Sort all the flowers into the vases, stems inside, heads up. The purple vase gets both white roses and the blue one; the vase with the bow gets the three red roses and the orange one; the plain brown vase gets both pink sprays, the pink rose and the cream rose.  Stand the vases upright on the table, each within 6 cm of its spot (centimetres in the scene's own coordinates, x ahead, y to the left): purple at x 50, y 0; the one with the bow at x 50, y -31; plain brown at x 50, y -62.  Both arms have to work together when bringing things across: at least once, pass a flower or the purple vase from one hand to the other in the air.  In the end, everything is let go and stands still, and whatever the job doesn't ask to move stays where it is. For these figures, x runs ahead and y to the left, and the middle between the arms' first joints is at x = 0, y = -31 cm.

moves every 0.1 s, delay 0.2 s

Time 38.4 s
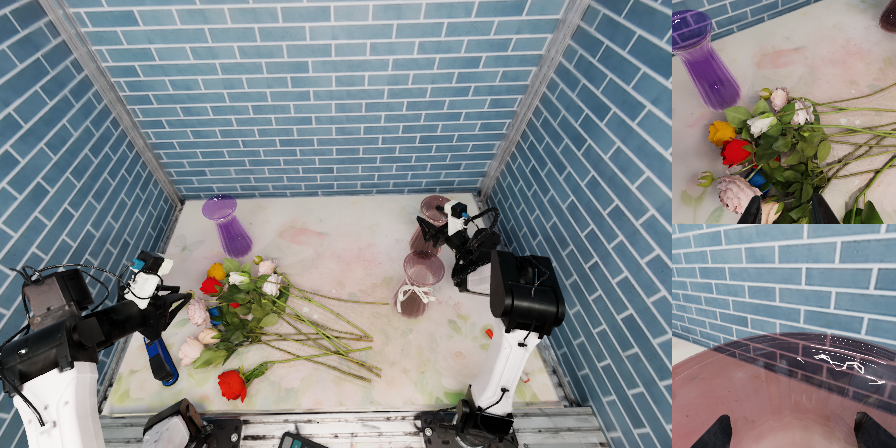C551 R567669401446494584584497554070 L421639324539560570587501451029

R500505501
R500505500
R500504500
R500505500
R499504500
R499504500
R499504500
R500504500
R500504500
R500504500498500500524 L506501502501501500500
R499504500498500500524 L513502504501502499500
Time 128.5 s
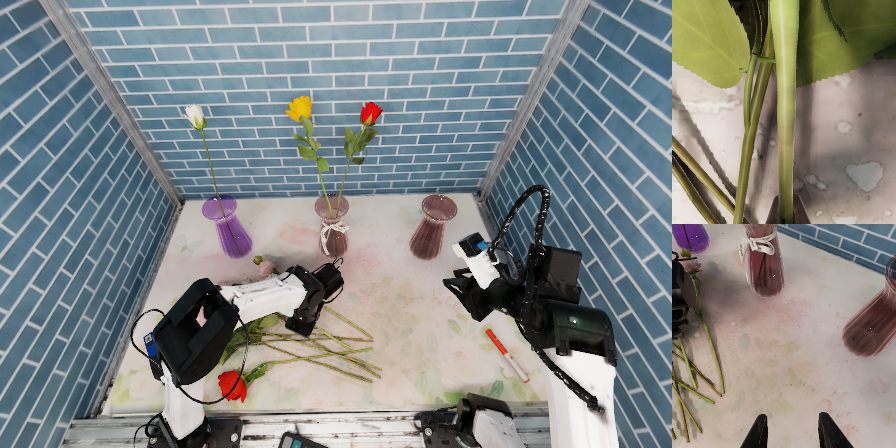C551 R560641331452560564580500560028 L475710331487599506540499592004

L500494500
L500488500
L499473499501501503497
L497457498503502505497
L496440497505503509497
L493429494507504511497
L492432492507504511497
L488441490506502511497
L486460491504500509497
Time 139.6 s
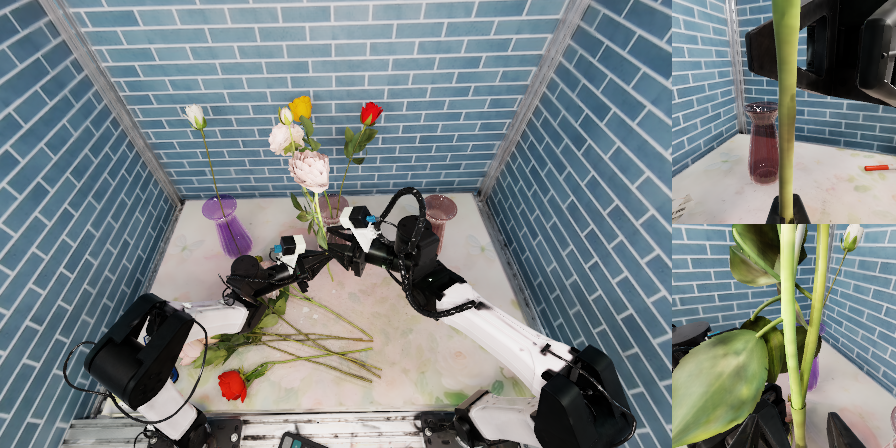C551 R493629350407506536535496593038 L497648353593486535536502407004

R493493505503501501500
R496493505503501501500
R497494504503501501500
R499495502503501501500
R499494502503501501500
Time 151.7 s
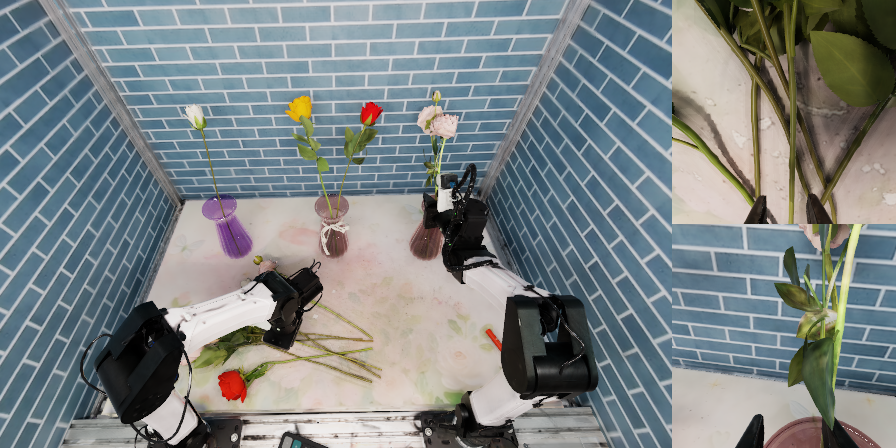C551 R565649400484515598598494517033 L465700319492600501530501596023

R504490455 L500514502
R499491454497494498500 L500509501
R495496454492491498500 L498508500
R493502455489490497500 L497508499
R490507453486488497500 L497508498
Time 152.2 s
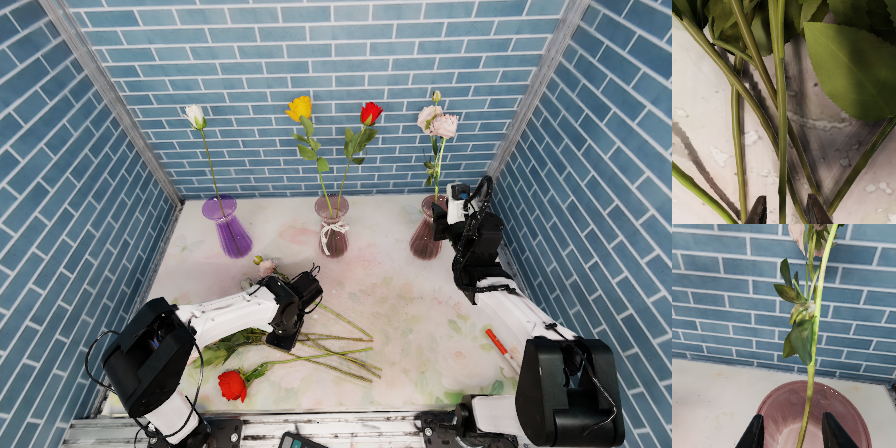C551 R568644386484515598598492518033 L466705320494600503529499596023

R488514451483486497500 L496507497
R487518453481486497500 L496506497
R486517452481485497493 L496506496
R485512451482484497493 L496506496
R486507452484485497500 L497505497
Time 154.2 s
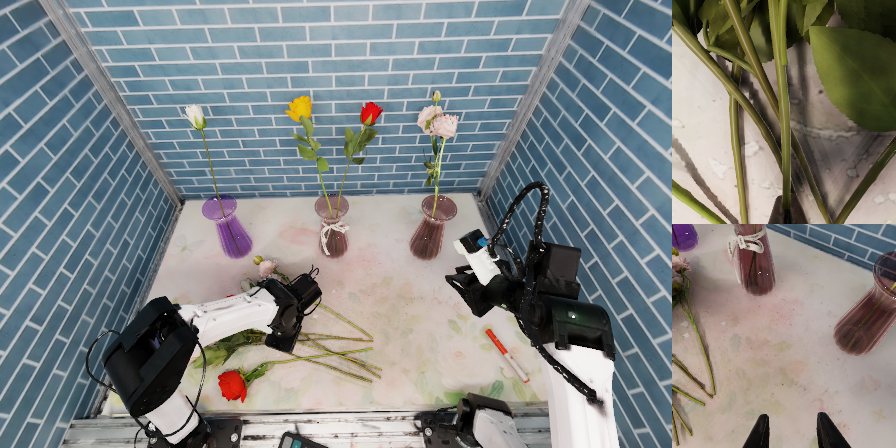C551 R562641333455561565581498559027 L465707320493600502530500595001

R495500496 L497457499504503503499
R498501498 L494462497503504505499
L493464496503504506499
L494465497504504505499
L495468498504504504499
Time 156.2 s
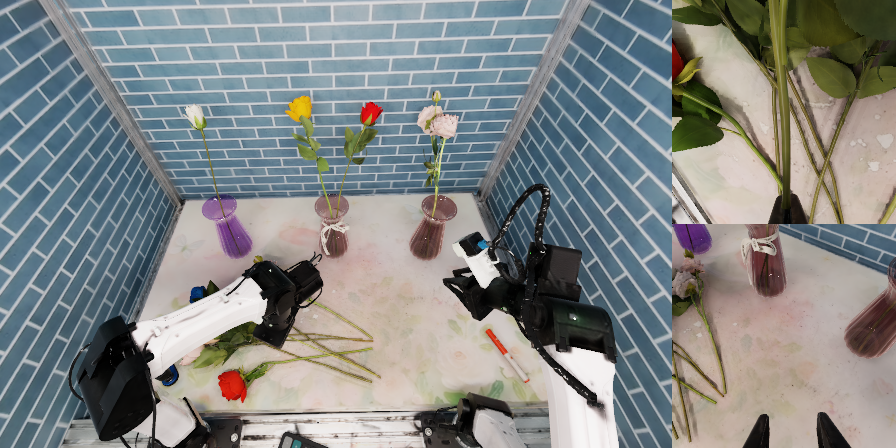C551 R560641331451560563579501561027 L462683317484599505537501593001

hold
hold
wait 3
L494494507503501500499
L487487514506503501499
L479479521509504503499
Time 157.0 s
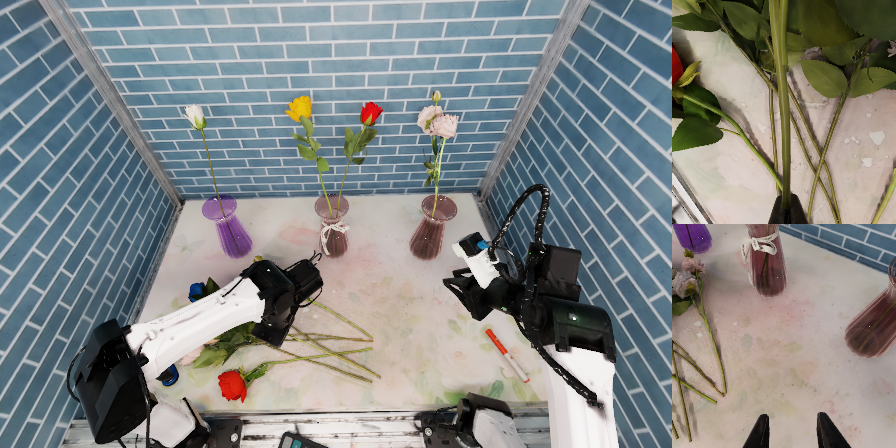C551 R560641331451560563579501561027 L462682317484598507538499593001

L473472526512505504499
L471470529513506505499
L478479521509505505499
L478479521509505505499
L477478523510506506500
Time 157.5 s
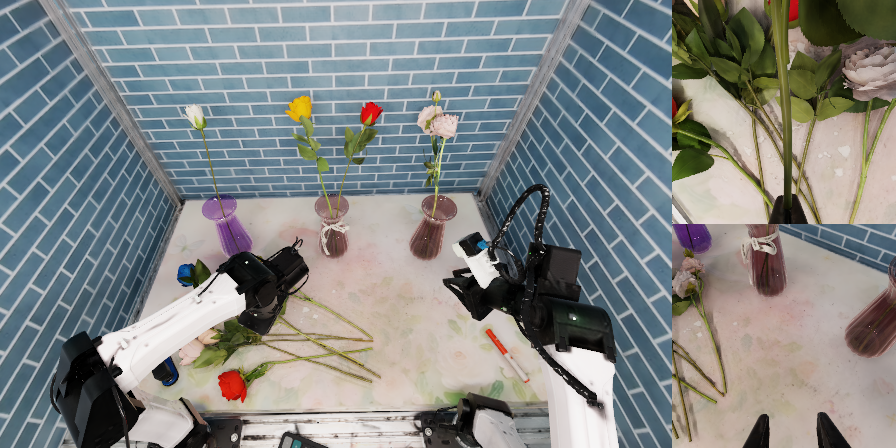C551 R560641331451560563579501561027 L456675324482597518542491590001

L473472528513506506500
L479476523511505504500
L480475524512505504500
L480474527512506505500
L476469531514506505500
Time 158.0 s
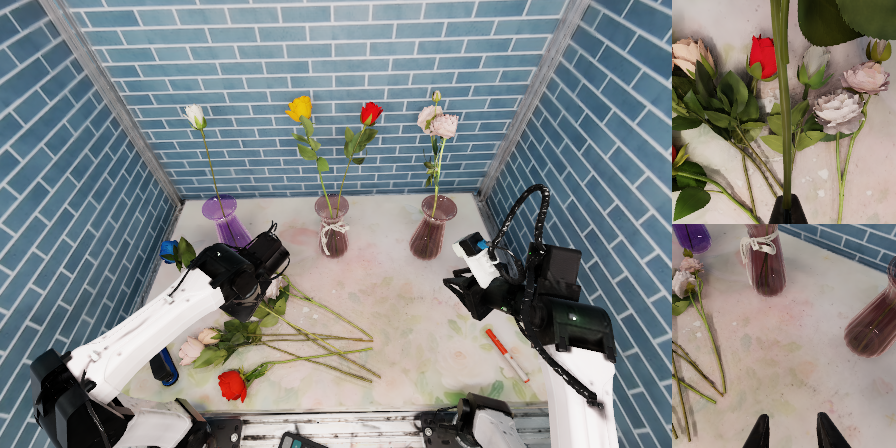C551 R560641331451560563579501561027 L446665331478593530548483586001

L483474527512505504500
L483472527513505504500
L482470529514506505500
L478465534516505505500
L484470528515504504500
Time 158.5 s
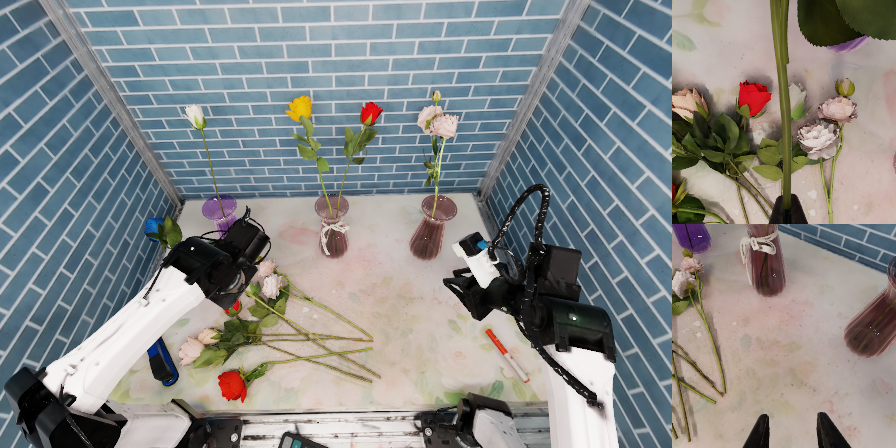C551 R560641331451560563579501561027 L437657338475588540554478581001

L485468529515505504500
L484466531515505505500
L479460535518505505500
L484465530516504504500
L485464530516504504500
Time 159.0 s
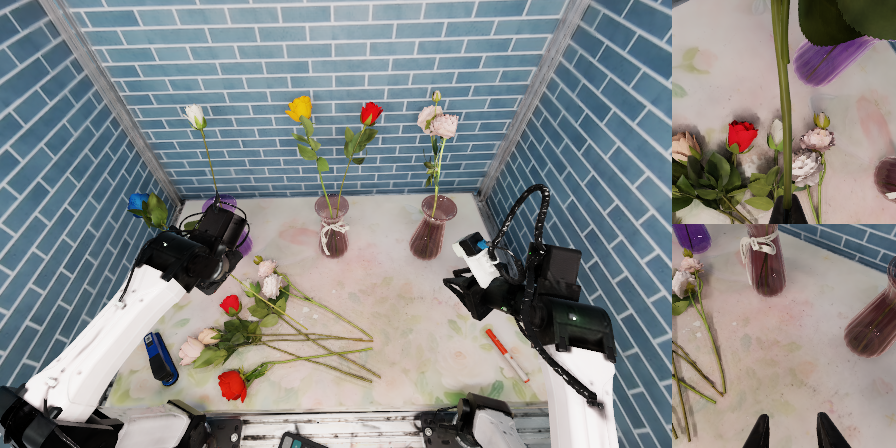C551 R560641331451560563579501561027 L431649344473582550559473576001

L485460532517504505500
L481455536519504505500
L486463530517504504500
L486461531517504505500
L486456532518504505500
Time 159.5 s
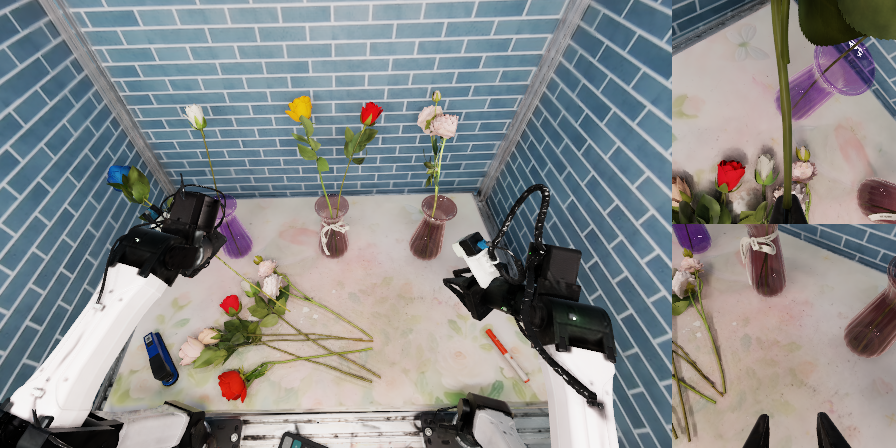C551 R560641331451560563579501561027 L422638352470573562565468569001

L482449536520504505500
L488457531518504503500
L490459532517505504500
L491459534517506504500
L487451538519506505500
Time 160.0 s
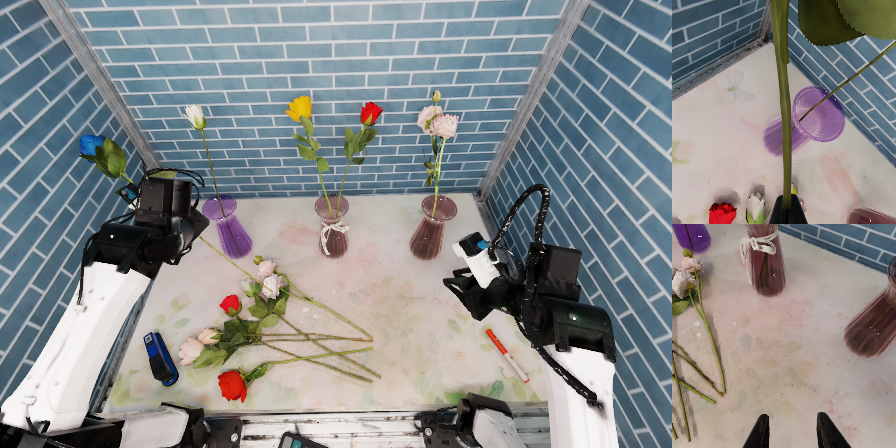C551 R560641331451560563579501561027 L414627359467562571569465563001

L491459534517505503500
L493459535517506504500
L492457536518506505500
L488450540520506506500
L491456534518505504500
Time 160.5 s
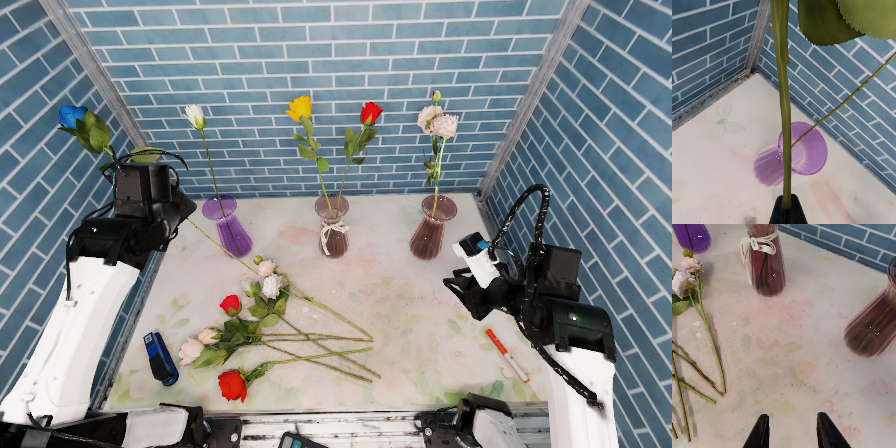C551 R560641331451560563579501561027 L409617365466552578574463557001

L492453534519506505500
L491451535520506506500
L487445539521506507500
L491454533519505505500
L491453533519506506500
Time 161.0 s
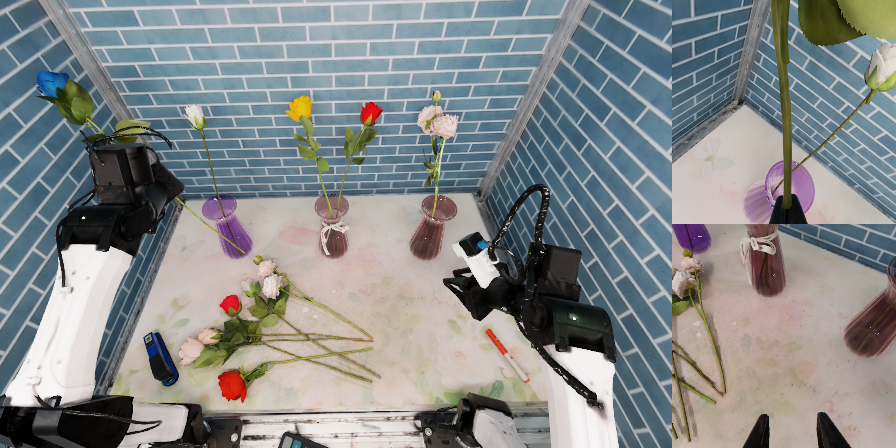C551 R560641331451560563579501561027 L403607373465541584578463550001

L490452534520506507500
L490452533520505507500
R493503502498499499500 L491455533520505507500
R486507505497498497500 L492459531519506508500
R475512510494496495500 L492463529519506507500
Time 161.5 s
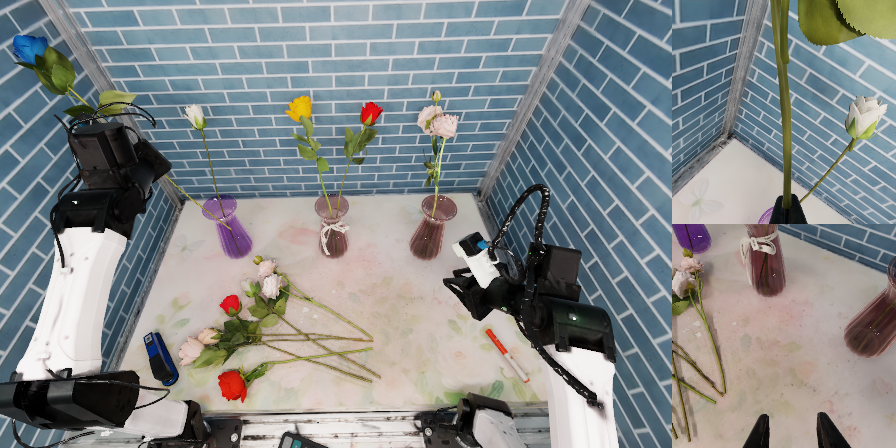C551 R560641331451560563579501561027 L398598382465530589581463545001

R470517514492496494500 L492467527518505507500
R471519518490498493500 L495470524517505506500
R471519519491501492500 L497475523515505506500
R471516519493501491500 L496481522514505506500
R469511520495501492500 L496486522513505506500
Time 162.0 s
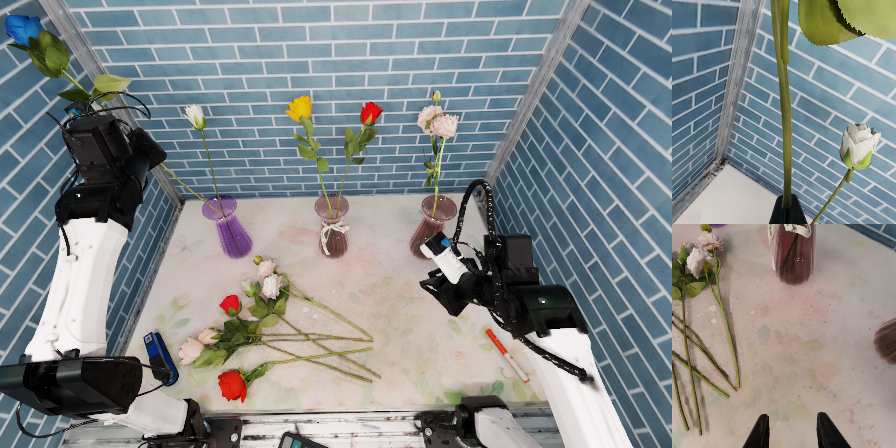C551 R547648333449570550572502570027 L394594389466520592585465539001

R480501517499503494500 L497487518512504505500
R478500518499503495504 L499493518511504504500
R474502517498502494500 L500496518510504504500
R465506518497500494500 L499500519510505504500
R475505515498501495500 L499495516510504504500
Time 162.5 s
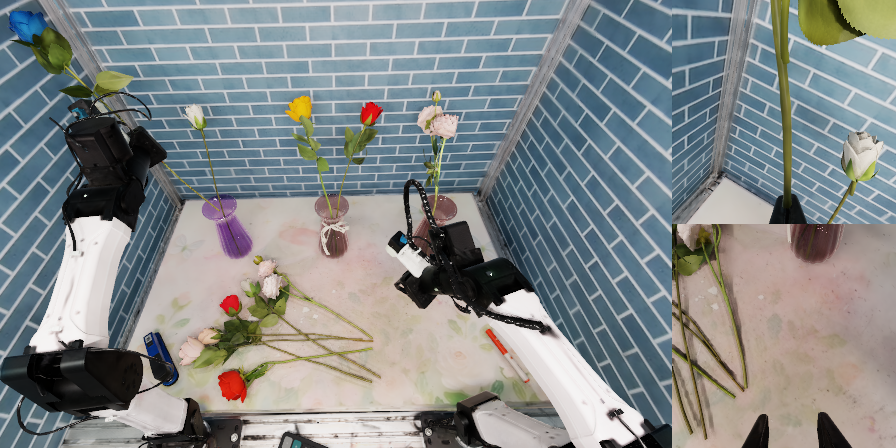C551 R536657338456581539569503572028 L392595392467516593587468537001

R476505513498501495500 L500498516510505504500
R472504513498501495500 L501502516510505505500
R462507514497499494500 L502509517510505505500
R472507511497500496500 L501501514510504504500
R474508510497500495500 L503499513511505504500
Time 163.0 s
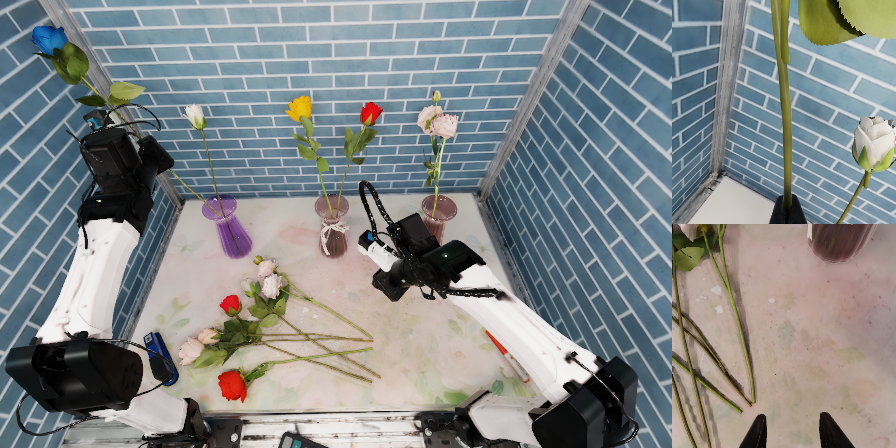C551 R525662341461586533567502574030 L392601395468516594589470535001

R472508510497500495500 L504499513512505504500
R464511512496499493500 L505511514510506505500
R473510507496499494500 L505504512510505504500
R476512505496500494500 L507501511511506504500
R475512504495500493500 L509503512511506504500
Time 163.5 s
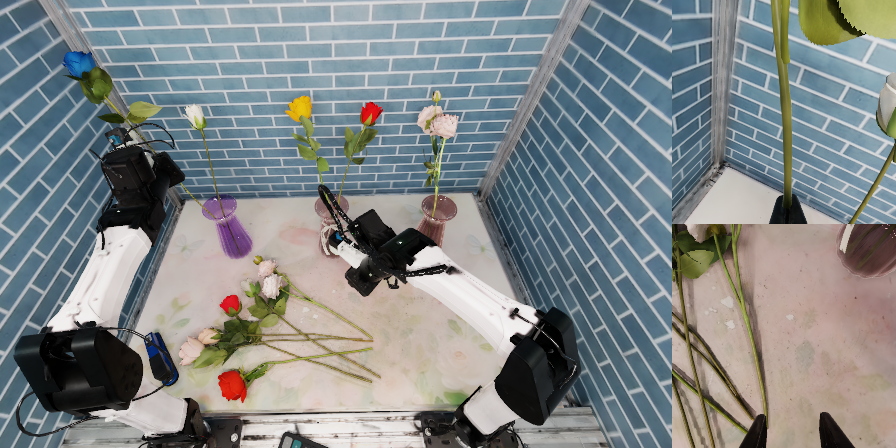C551 R510669346466591524563503578030 L393614398471519594590474534001

R466515506495499492500 L511513513510506504500
R474513503495499493500 L509506511509505504500
R477516500495499493500 L510509511508505504500
R477516500495499492500 L511514511507505504500
R468518503495498492500 L513523512506506504500
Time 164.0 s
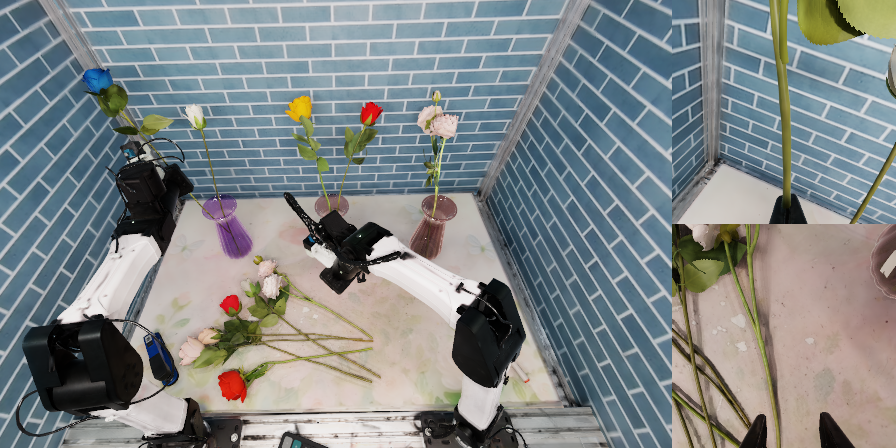C551 R498676348472594518561503579030 L395622400474517595592475530001

R476515500495498493500 L510518512506505504500
R481517497495499492500 L510517511505505504500
R486514497495500492500 L509515510506504504500
R483513499496500493500 L509516509505504504500
R484515496496499493500 L509516509505504504500
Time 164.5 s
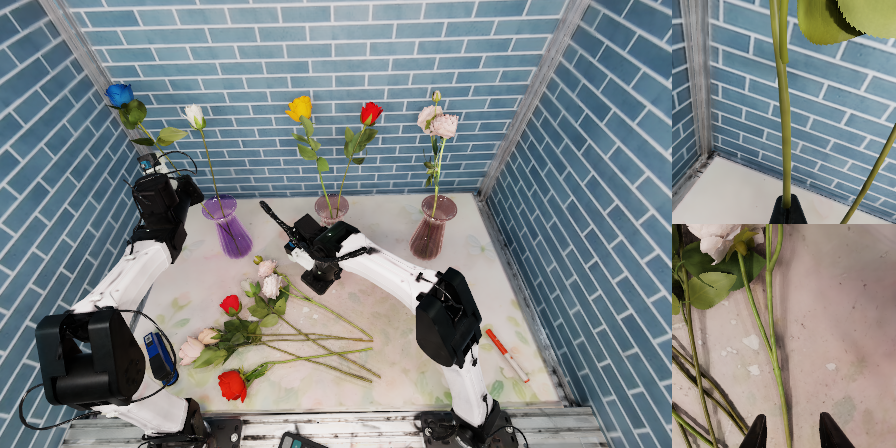C551 R487682350477597513558503581030 L398632401477518596594477527001

R489514494495499493500 L507512508505503504500
R495509494496500494500 L505505507506502503500
R497506495497500495500 L504503506506502503500
R499504494498500495500 L503503506506502502500
R497505495498500495500 L503504506506502502500
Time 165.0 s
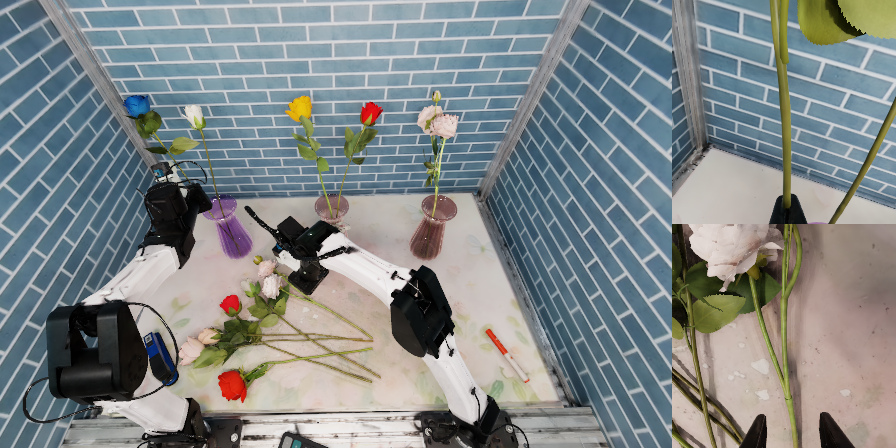C551 R480687351481598509557503582030 L401639402479520596595480525001

R496506495498499495500 L504505507506502502500
R496507495497499495500 L504505507506502502500
R497508494497500495500 L504504507506502502500
R499506494498500495500 L503500506507502502500
R501504493498500495500 L501496506507501502500
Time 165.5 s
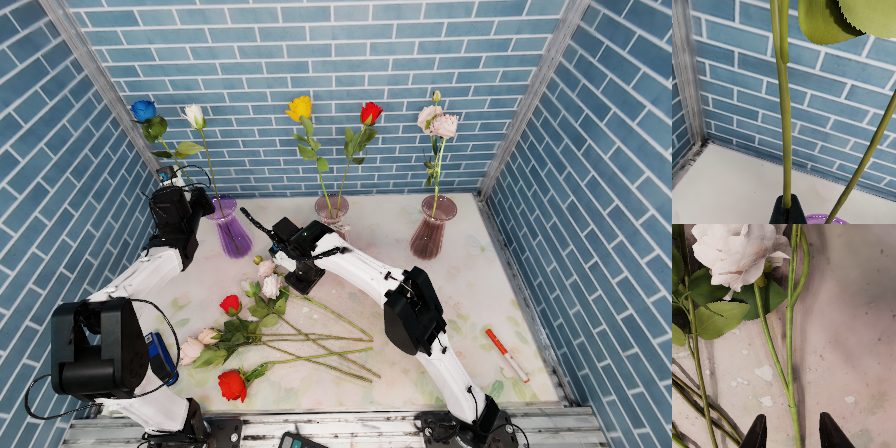C551 R478688351482598508557503582030 L402643402480521596595481524000

R502502493498500496500 L501494505508501502500
R503502494499500496500 L501494506507501502500
R503502494499500496500 L501494506508501502500
R503502494499500496500 L500493506507501501500
R502502495499500497500 L500493505507501501500
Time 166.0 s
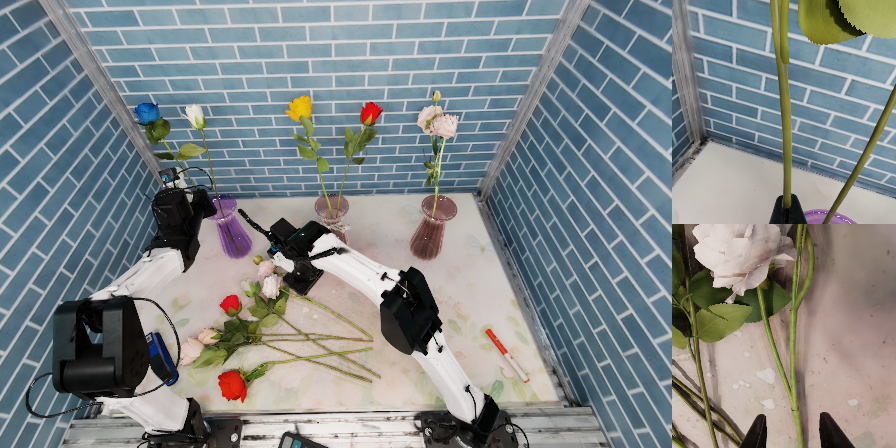C551 R477689351483598508557503582030 L402644403480521596595481524000

R502502497 L500490503507501501500
R502502499 L500489502506501501500
L500489502505501500500
L501490502504501500500
L502492501503501499500
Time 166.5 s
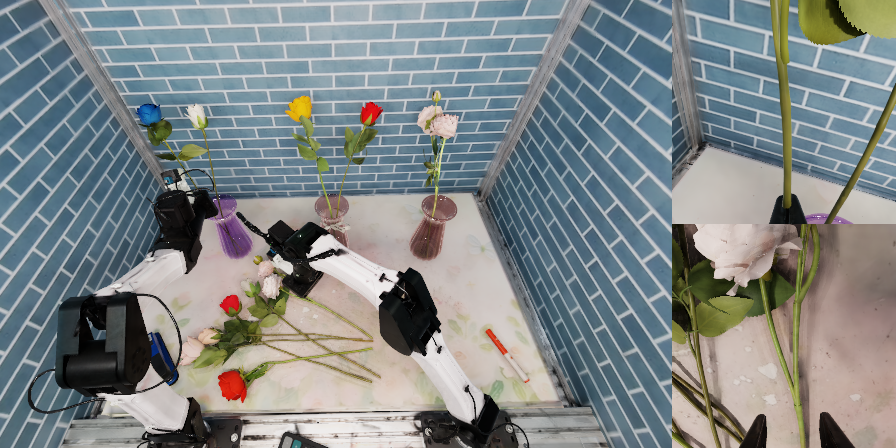C551 R477689350486599507557502582030 L402645403480518596596482523000

L502495501
L501497501
hold
hold
hold
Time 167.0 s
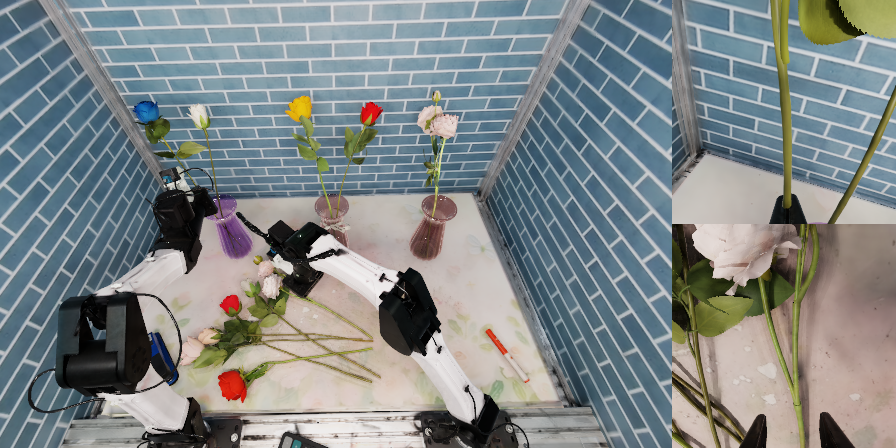C551 R477689350486599507557502582030 L402643404481515597596482522000

hold
R500509501 L500499500500500500530
R499516501 L500498500500500500530
R497531502 L500499500500500500520
R495542503
R495533504
R494529505 L501498493
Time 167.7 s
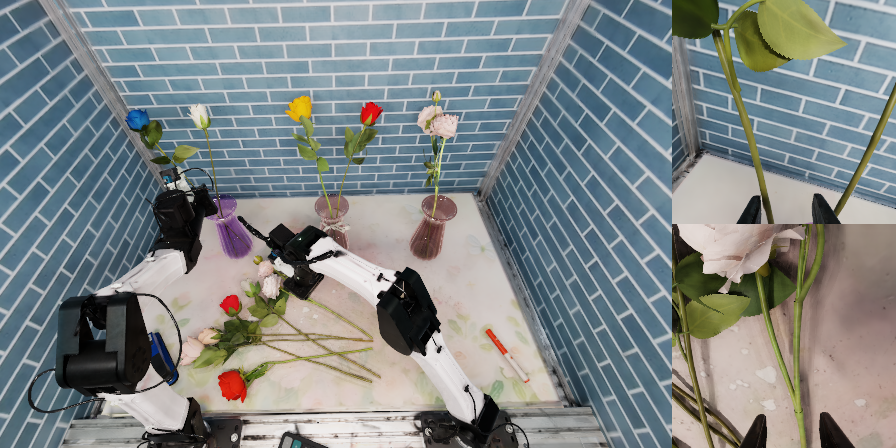C551 R478694350487599506557502582030 L403643404481515597596482522030

R492523506502500503500 L502497486
R493518506502500503500 L504496471
R495517504 L506494457499501500500
R496512503 L507489456
R497508502 L509487455498505502500
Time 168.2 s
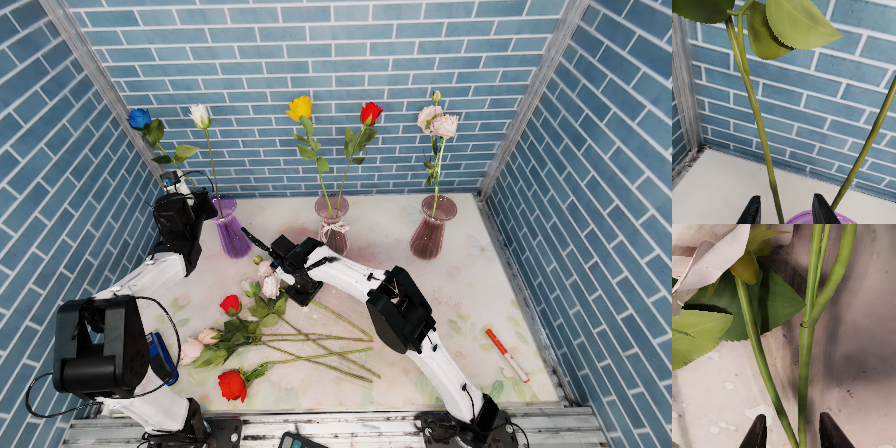C551 R476705351487599506557502582030 L403645400481517597596482522030

R498505501 L510494455494508503500
R499505500 L510504459492509504500
R500505500 L510508458489512506500
R500504499 L509513455486514507500
R500504499 L507516461486513507500
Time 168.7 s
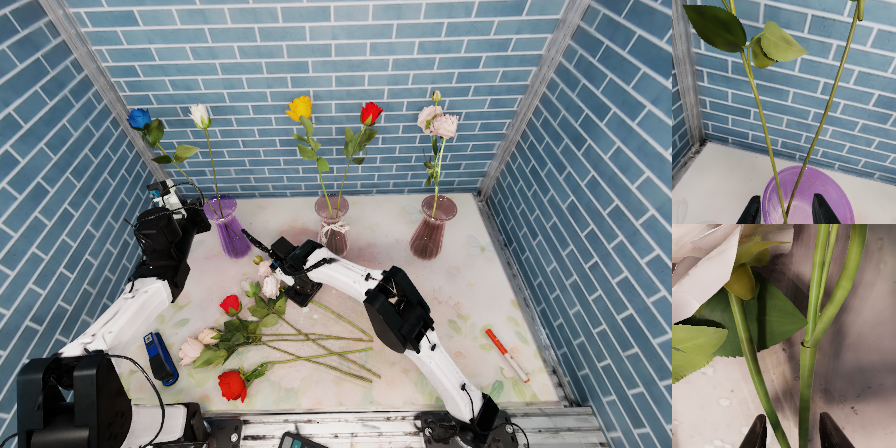C551 R476707351486599507557502582030 L407637385488515598597483515030

R500504499 L509516458486515507500
R500503499 L512519456484516508500
L511522459485515507500
L513520455485516507500
L513521453484517507500
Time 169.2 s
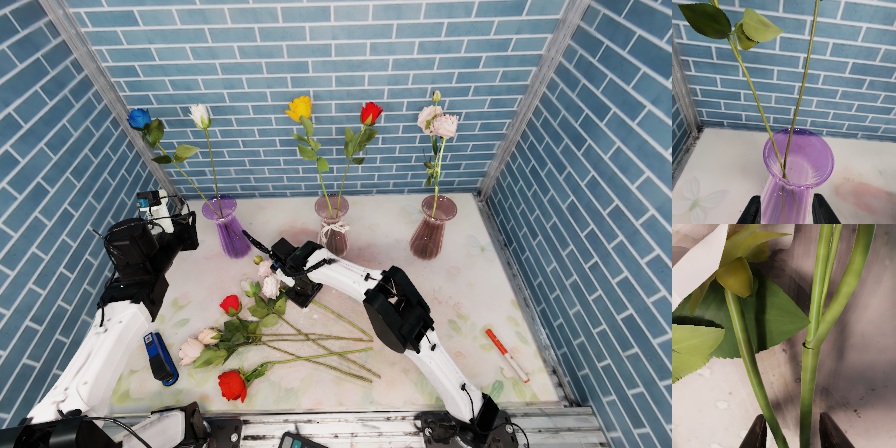C551 R476708351486599507557502582030 L408635371501525597599490502030

L512521456485516507500
R500500500499500500470 L514518454486517507500
R500500500499500500470 L516514452486518507500
R500500500499500500484 L515510454488517506500
R500500500500500500486 L516507451489518506500
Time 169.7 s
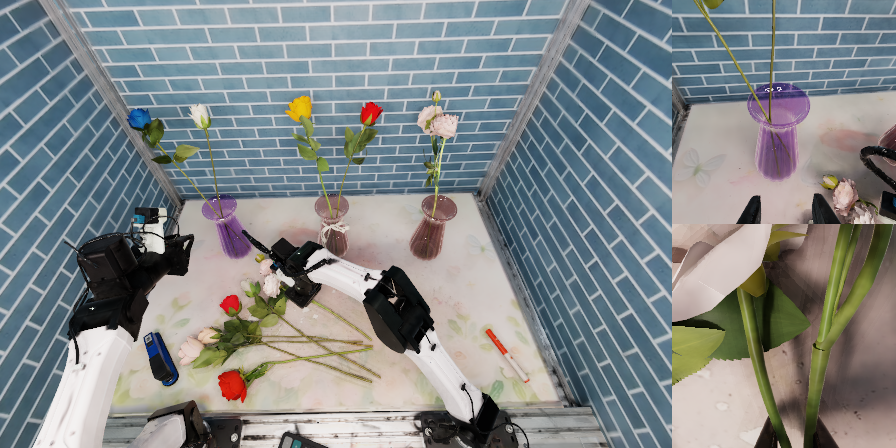C551 R476708351486599507557502582016 L411638357514539591599496486030

R500500500500500500487 L518510449488518506500
R500500500500500500487 L517512450488518505500
L520512448488519505500
L520512446487519504500
L521512451488518503500
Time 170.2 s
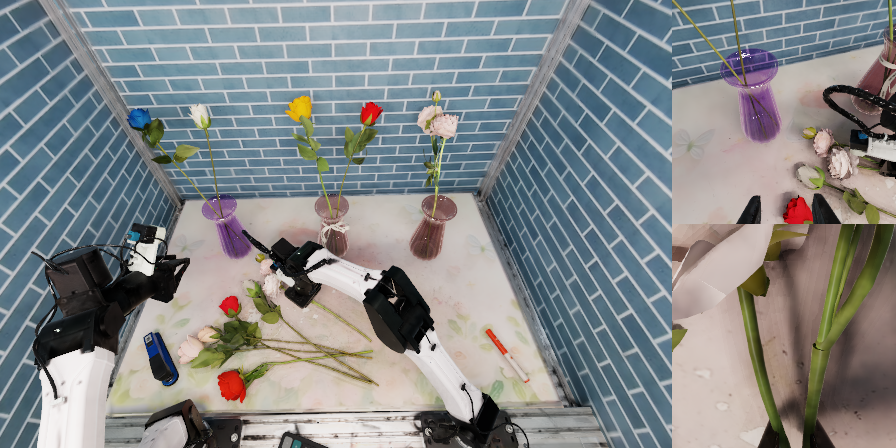C551 R476708351486599507557502582014 L414638342525549583595501470030

R500494500 L520511457490516502500
R500488500 L520512462491514501500
R500473500502500503490 L516510472493510500500
R501459499505500507490 L514507480495508499500
R500459500506500507490 L511505486496506498500
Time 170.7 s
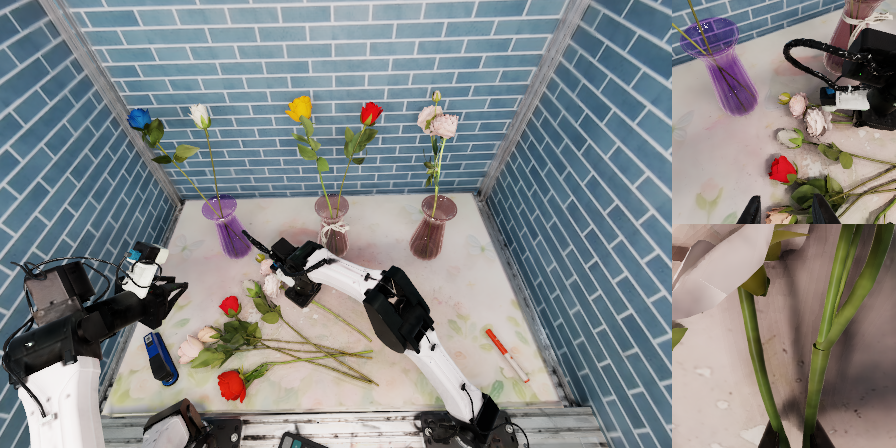C551 R476708351487599507557502582014 L417639329534559573590503456030

R500448499508500511490 L509504489497504497500
R496443502510500513490 L508503491498503497500
R497446501510500513490 L507503492498503497500
R495450503510500513490 L507502493498502498500
R495458503509500512490 L505502495
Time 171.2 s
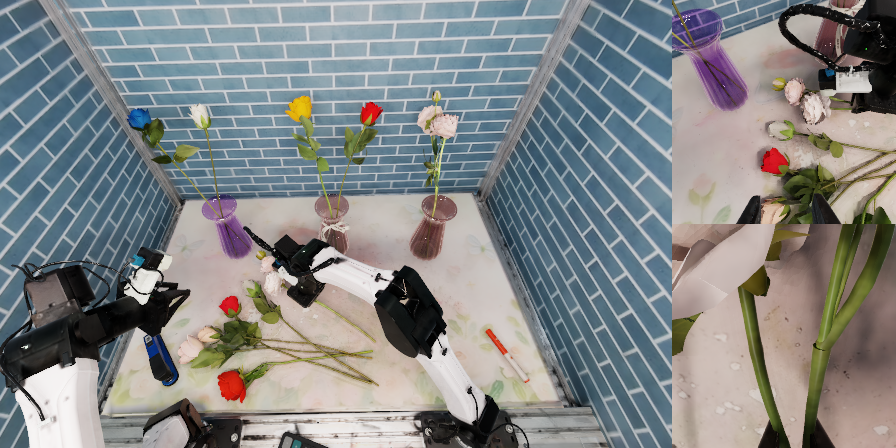C551 R478700349483598509556502583014 L419640326536561571588502453030

R495463503507500511490 L503501497
R495465503507500510490
R495465503507500510490
R496465503507500510490
R496464503507500510490
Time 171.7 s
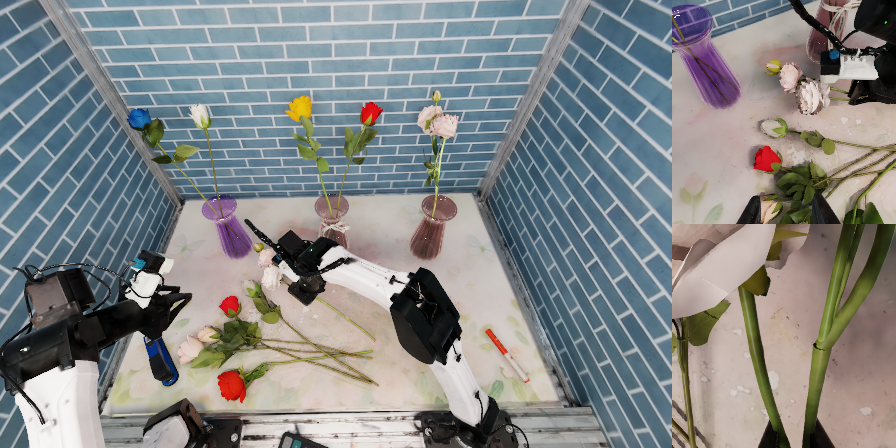C551 R478693348477596514556502583014 L421640324538561569588500452030

R496464504507500510490
R496467504507500509490
R496471504506500508490
R496473505505500507490
R496475505505500507490
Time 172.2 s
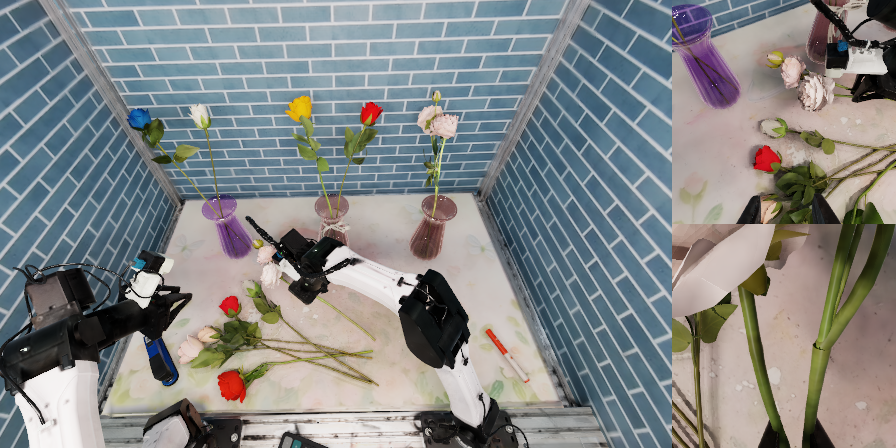C551 R478690348474595516556502583014 L421640324538561569588500452030

R496475504505500507490
R496475504505500507490
R496477504505500506490
R497483504504500504490
R498493502
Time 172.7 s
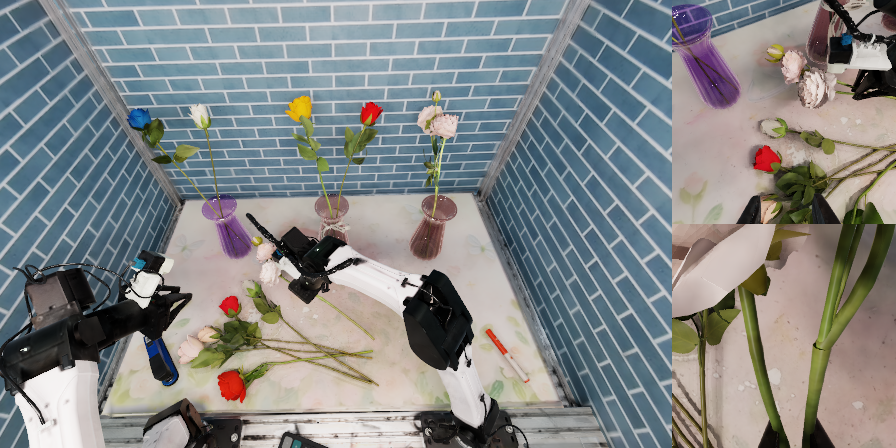C551 R478686348470594518556502583014 L421640324538561569588500452030

hold
R500503500
R500503500
R500503500
R500503500
R500503500
R500503500
R500503500
R500502500
R500503500
R506493503503500501490
R513483506506501502490
R521470510510501503490
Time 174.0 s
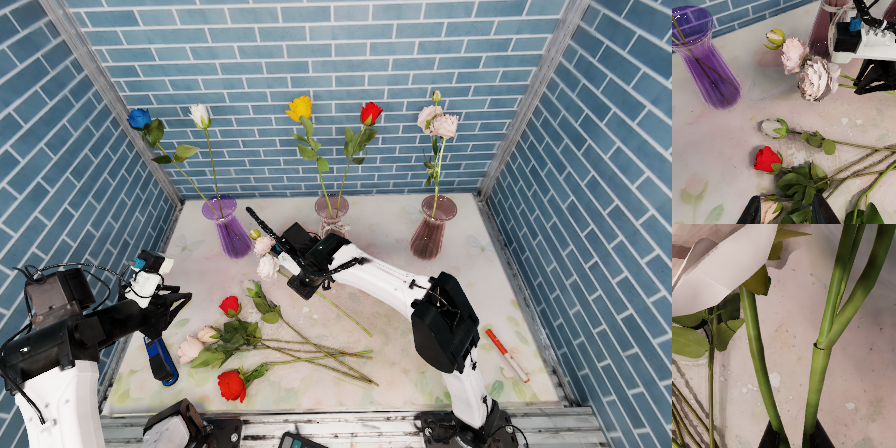C551 R477683349467592521556501583014 L421640325538561569588500452030

R525454515515501505490
R525444518519501507490
R517455515516501505490
R517460514515501504490
R519464515515501503490
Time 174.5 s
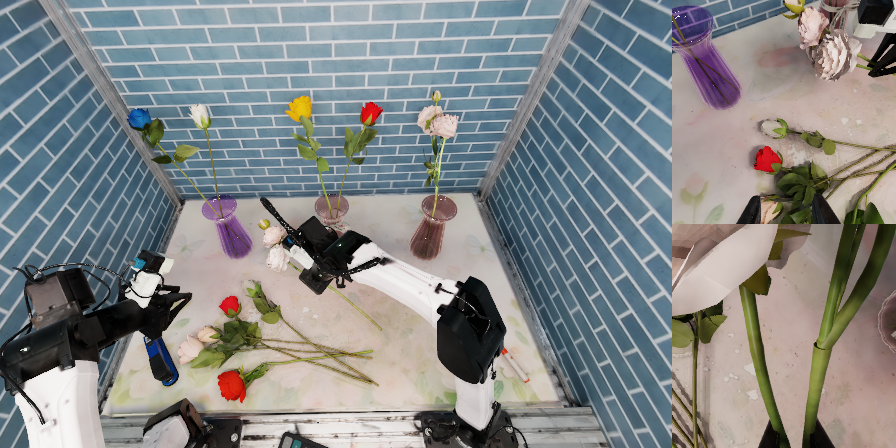C551 R485674352464588530557496582014 L421640325538561569588500452030

R525461516516501503490
R520463514514501503490
R519457515516501504490
R519457514516501504490
R523456515517502503490
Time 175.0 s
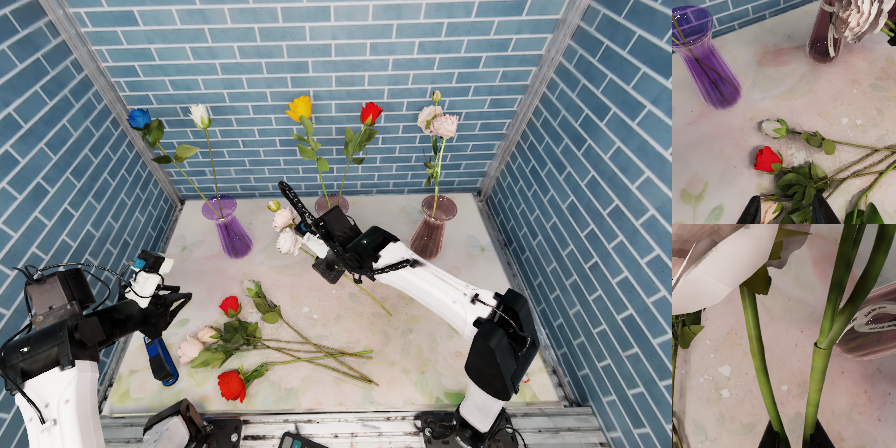C551 R492662356461582543558486580014 L421640325538561569588500452030

R520461514515502503490
R519459514516502503490
R520458514516501503490
R523454516517502503490
R518460514515502503490
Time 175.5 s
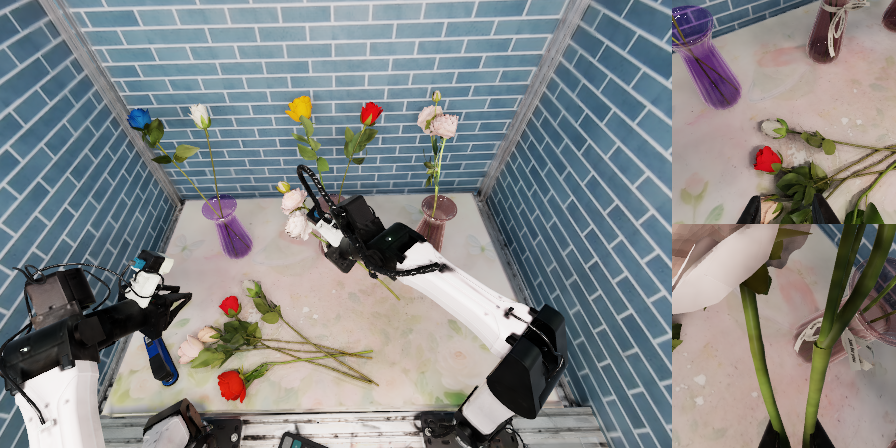C551 R499650360458573554560477577014 L421640325538561569588500452030

R518458513515502503490
R518456513516501503490
R522450515517502503490
R517455512515501504490
R516450512516501504490 L501502500499499499500
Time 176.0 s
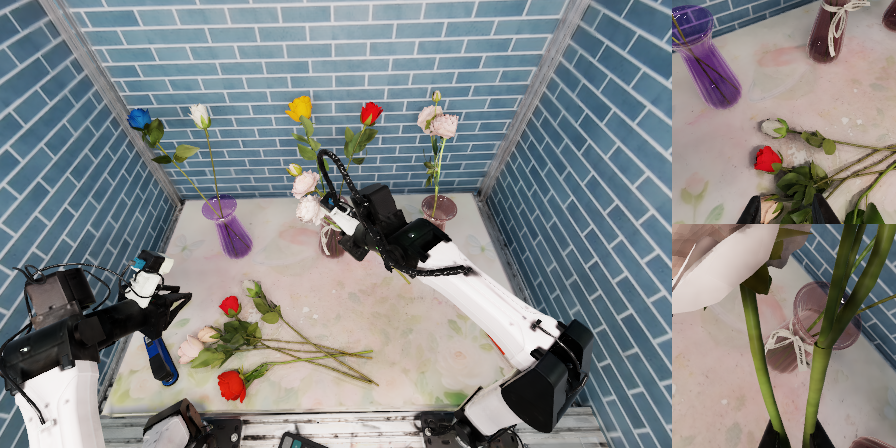C551 R507640365458565564561468572014 L420640325538561569588500452030

R516446514517501505490 L502503501498498499500
R519438516519501505490 L503505501497496499500
R514443512517500505490 L503503501498497499500
R514440511518499505490 L505505502496494499500
R515440512519499505490 L507508503494490498500
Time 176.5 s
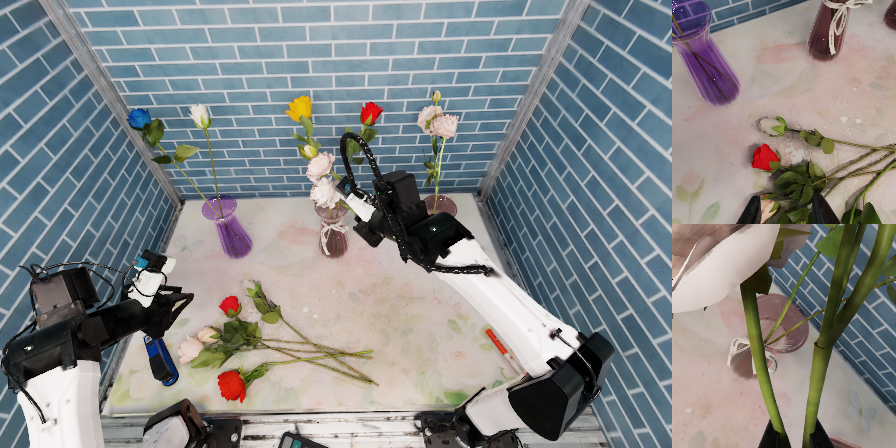C551 R514632369460558571563461567014 L421641325538562569588499453030

R519438515520500505490 L509511504492488498500
R521435517521500506490 L508515505490482497500
R521434518522499506490 L508517508488478497500
R514443513519499505490 L503513508491480498500
R513450515518498505490 L502513509491477498500
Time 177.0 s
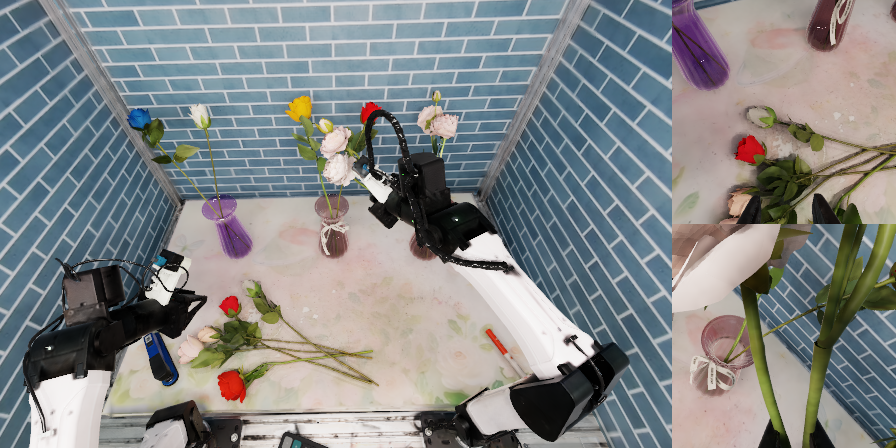C551 R522619376460547579565453560014 L426646325535568565591493458030

R514455518517498505490 L503516510491475498500
R516461522517498506490 L511521510489474498500
R518466527517499507490 L511523510488471498500
R513476528515498507490 L511524512488468499500
R510486527512497507490 L512524511489467499500
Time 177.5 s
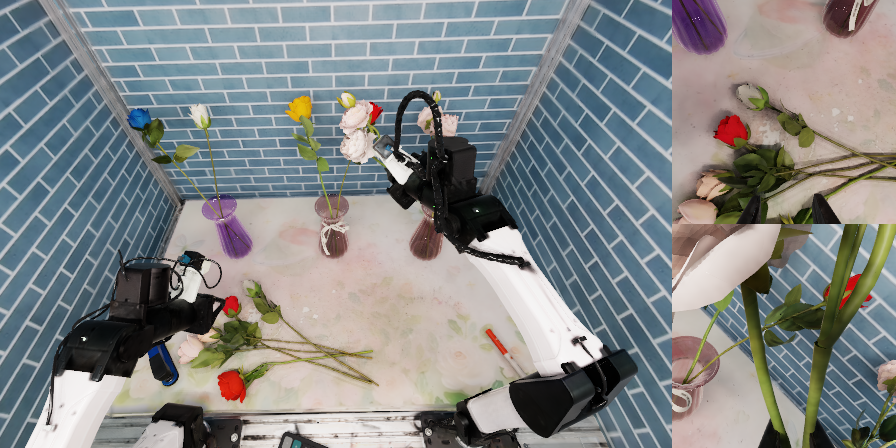C551 R531608383460532586568448551014 L434654325524578558597485479030

R509498524509498507490 L514523509491467499500
R509505522508498507490 L515522507492467499500
R511512519506499510490 L517522506492467499500
R513515519506500511490 L519522506492467499500
R514519518505501513490 L519518506494469499500
